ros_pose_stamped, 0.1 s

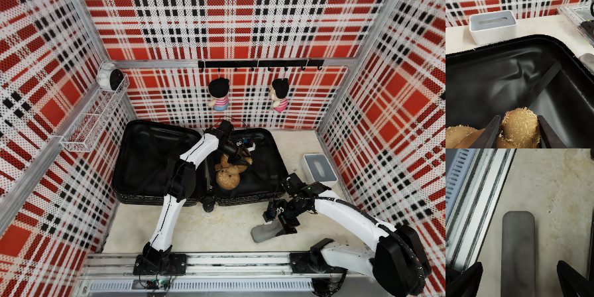R 128 -144 99, -17 51 -85, 95 31 -1, 85. L 403 -63 149, -20 -81 -55, -97 23 1, 38. Camera -121 55 878, 64 0 -77, -1 -100 -1
right_pose: {position: {x: 0.1278, y: -0.1436, z: 0.0987}, orientation: {x: -0.566, y: -0.776, z: -0.160, w: 0.227}}
right_gripper: {position: 0.0853}
left_pose: {position: {x: 0.4033, y: -0.0628, z: 0.1495}, orientation: {x: 0.547, y: -0.691, z: 0.289, w: 0.373}}
left_gripper: {position: 0.0382}

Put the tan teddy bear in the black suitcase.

right_pose: {position: {x: 0.1282, y: -0.1440, z: 0.0959}, orientation: {x: -0.567, y: -0.776, z: -0.159, w: 0.227}}
right_gripper: {position: 0.0857}
left_pose: {position: {x: 0.4028, y: -0.0620, z: 0.1479}, orientation: {x: 0.550, y: -0.691, z: 0.285, w: 0.372}}
left_gripper: {position: 0.0000}
